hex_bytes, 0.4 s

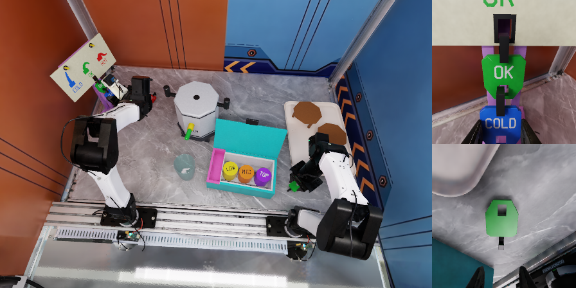R 318 844 270, -12 99 -8, 56 0 -83, 31. L -404 747 604, -85 28 45, 46 -1 89, 37. Camera 913, 2 89 46, 100 -2 0

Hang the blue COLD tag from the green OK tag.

800800800800800800A617FD801805800800800A49
